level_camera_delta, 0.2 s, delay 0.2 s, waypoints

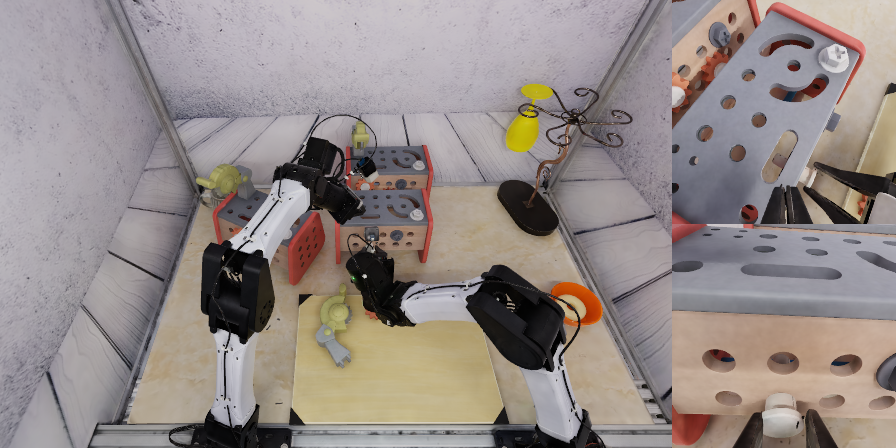R 71 758 550, 0 34 94, 100 -1 0, 26. L 45 647 593, 63 71 30, 49 -7 -87, 0. Camera 848, -2 76 65, 100 2 0

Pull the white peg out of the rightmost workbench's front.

R493500500500504502484 L505515514509500501500
